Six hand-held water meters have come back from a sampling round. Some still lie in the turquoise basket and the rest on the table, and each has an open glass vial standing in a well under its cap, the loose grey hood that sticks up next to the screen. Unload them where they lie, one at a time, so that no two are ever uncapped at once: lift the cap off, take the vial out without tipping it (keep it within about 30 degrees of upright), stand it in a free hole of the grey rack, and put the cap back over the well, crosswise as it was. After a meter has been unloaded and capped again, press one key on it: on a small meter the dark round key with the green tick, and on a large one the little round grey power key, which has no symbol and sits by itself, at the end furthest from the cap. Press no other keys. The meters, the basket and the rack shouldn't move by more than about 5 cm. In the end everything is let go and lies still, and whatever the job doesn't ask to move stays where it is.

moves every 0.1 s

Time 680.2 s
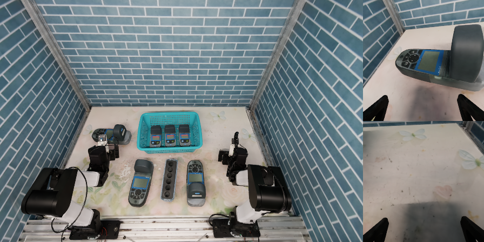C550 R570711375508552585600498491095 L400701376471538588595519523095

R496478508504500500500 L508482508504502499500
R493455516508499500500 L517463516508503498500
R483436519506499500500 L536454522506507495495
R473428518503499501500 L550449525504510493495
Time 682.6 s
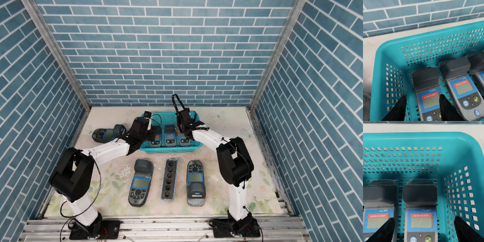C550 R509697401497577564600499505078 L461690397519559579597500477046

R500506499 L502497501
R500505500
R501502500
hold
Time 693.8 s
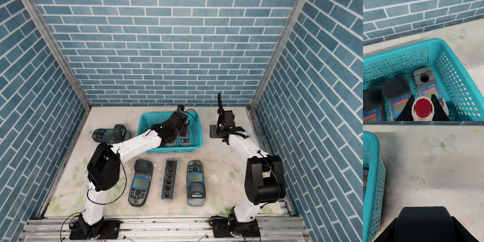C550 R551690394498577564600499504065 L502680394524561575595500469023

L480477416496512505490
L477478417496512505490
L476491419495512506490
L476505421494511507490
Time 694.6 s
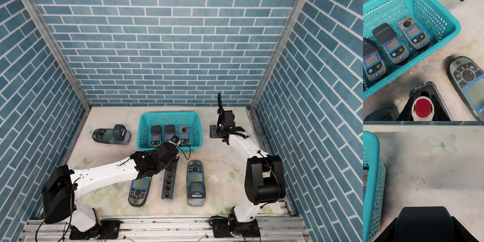C550 R551690393498577564600499504065 L491686352530573561585509448023

L497525499
L500516502
L500508502
L499504502
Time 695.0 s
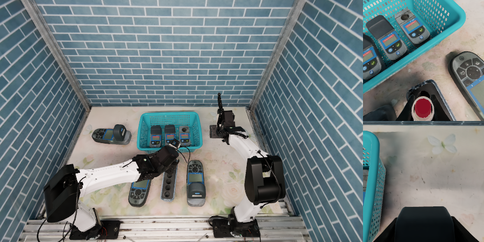C550 R551690393498577564600499504065 L491690352530573561585509448023

L498503501
L497504501
L496505500
L496505500
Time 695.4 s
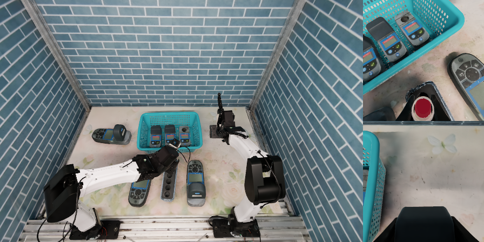C550 R551690393498577564600499504065 L492691352531573562585508448023

L496505500
L497503500
L499501501
hold
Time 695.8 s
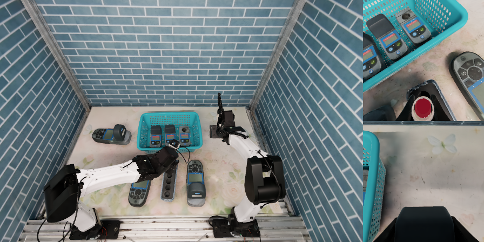C550 R551690393498577564600499504065 L491692352530573562586509449023

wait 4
L499500502
L497501505500499500490
L498501504
L498501503
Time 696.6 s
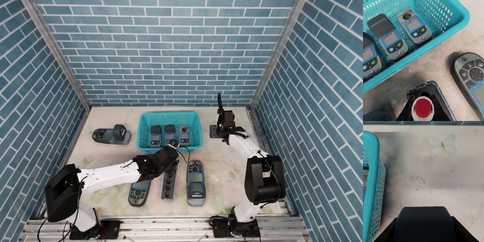C550 R551690393498577564600499504065 L491692352529573562586509450024

L498501502
L498500502
L499500502
L499500502
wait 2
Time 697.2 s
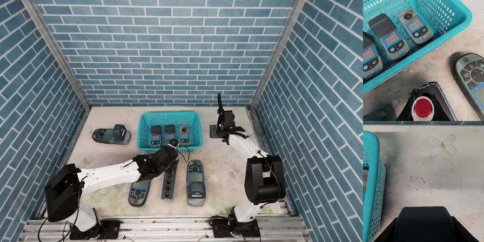C550 R551690393498577564600499504065 L490692353529573562586509450024

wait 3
L500503500
L500506500
L500508499
L499510499
L499510499
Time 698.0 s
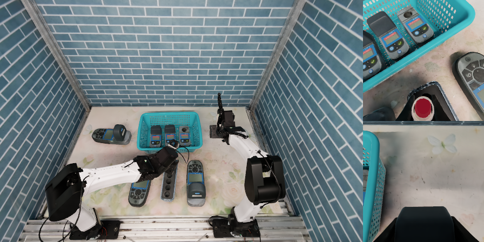C550 R551690393498577564600499504065 L490694353528573562586509450024

L500509499
L501509499
L501509499
L502509500
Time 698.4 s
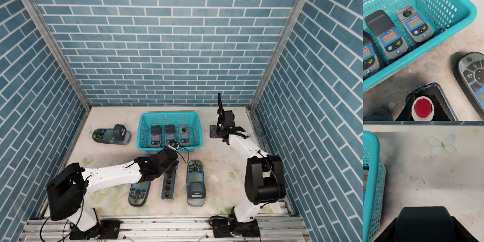C550 R551690393498577564600499504065 L491695353529572563587508450024

L502510500
L501511499500501500490
L500510499501501498490
L499507498504501494490
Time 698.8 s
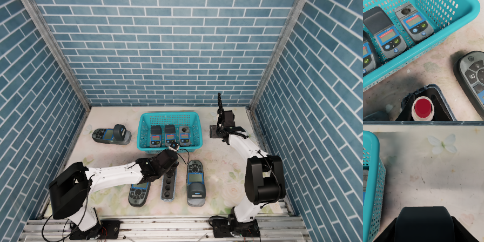C550 R551690393498577564600499504065 L491699353530571563587508451024

L500503499506501490490
L501499499508501487490
L500498498509501486490
L501494499507501489490
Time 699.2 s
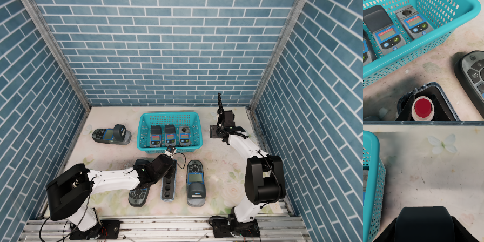C550 R551690393498577564600499504065 L490702353536564568587503451024

L503491499505501492490
L503491500503501495490
L503491500502501497490
L503491499502501497490
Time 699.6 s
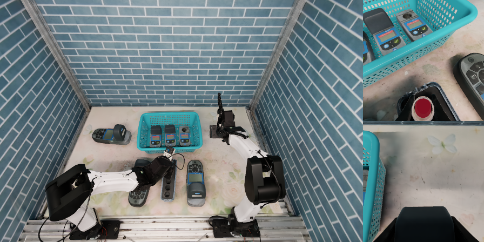C550 R551690393498577564600499504065 L490702353538561569587501451024

L503491499502501497490
L502491499501501497490
L502492499
L502495499
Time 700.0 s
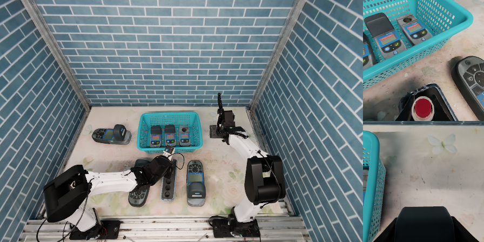C550 R551690393498577564600499504065 L490700353540560570587499451024

hold
hold
hold
R493493504 L500504500
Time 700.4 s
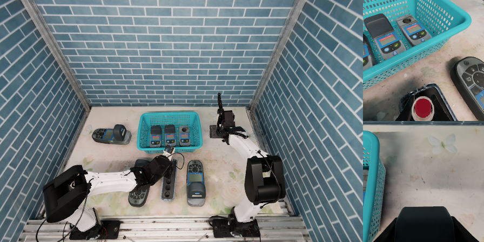C550 R551690393498577564600499504065 L490699353540559570587499451024

R485486508502500500490 L500507500
R468478516 L500507500500500501514
R453471522503501501490 L500507500500500501512
R439472528503502502490 L500495500501500499509
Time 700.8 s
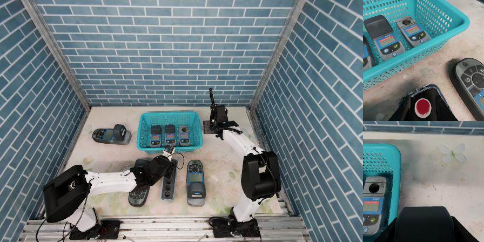C550 R540684399495575566600500508065 L491699353541558570587498450035

R434476530502504502490 L500486499502500497500
R434495529500505501490 L502471497503501496500
R435509528499506501490 L504459496503501495500
R447531523499507500490 L496460498501498498500
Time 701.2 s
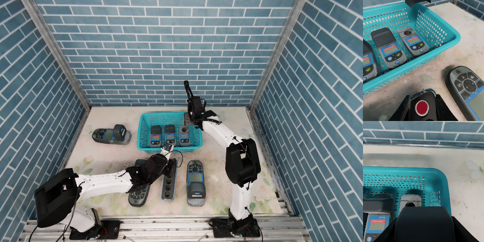C550 R515683409492575566600501510065 L491690353545553572586495450035

R456543521499507500490 L491464500498496501500
R478552511499507499490 L477484516492490507517
R491551507500506499490 L465502531487484511517
R500533506503505500490 L452507547483478512526
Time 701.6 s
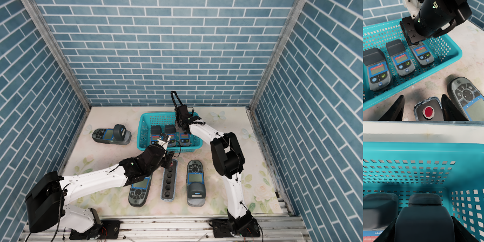C550 R507703410497580560600499507065 L486680359538555574591494458055

R501520507504504501490 L446507552480475512517
R499509509506503501490 L449508543480477510515
R499504508506503501490 L454508533481480508507
R500502507504503501490 L464516517482485507505
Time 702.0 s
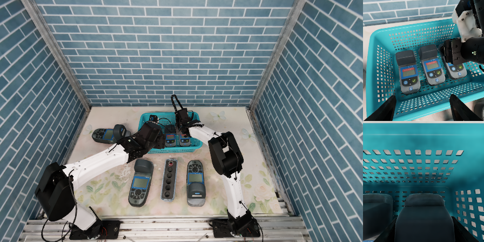C550 R507707411497578562600499506065 L471677376517566573598495482074

R500501505503503500490 L471520509483489507500
R500500504503503500490 L480520502486492506500
R500500504503503500490 L485518499488494505500
R500500504503502500490 L490514498491496504500
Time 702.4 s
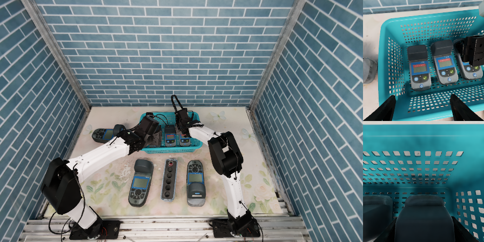C550 R507707411497578563600499506065 L466680378509574567599498489075

R500500503502502500490 L493511498494497503500
R500501502 L495509499495497502500
L496508499496498502500
L496508499496498502500
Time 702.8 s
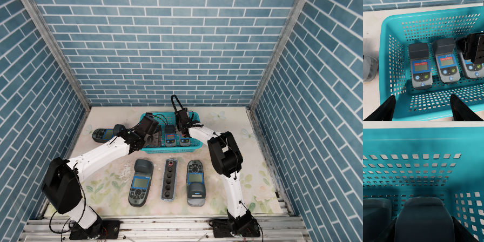C550 R507707412498577564600499504065 L465681378508575566599498490075

L496508499496498502500
L497506500496498502500
L498504500498499501500
hold
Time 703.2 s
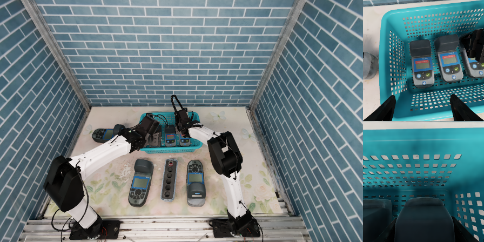C550 R507707412498577564600499504065 L464682378506577563600499491075

hold
hold
R500500499500500500514
R500500499500500500513
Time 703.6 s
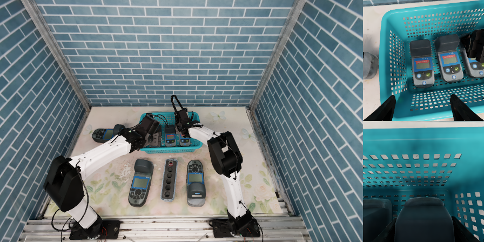C550 R507707412498577564600499504072 L464682378506577563600499492075

R499472498504500502509
R499443498508500504500
R498423493509500505500
R499407489509501506500
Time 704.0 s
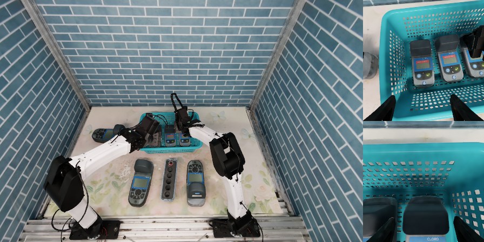C550 R506699411497575566600501504076 L464682378506577563600499492075

R501442485500504503493
R504486480489507500493
R511519467477512500486
R516533455468516500486
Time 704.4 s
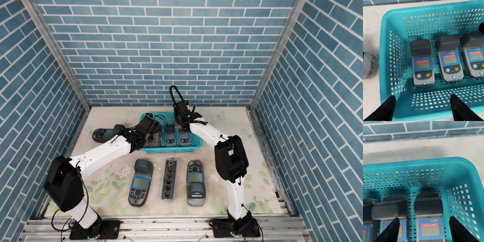C550 R506690406499578562600504497062 L464683378506577563600499492075

R518532452468517502486
R516526453470517503486
R515528460476513502486
R513532469481509501486
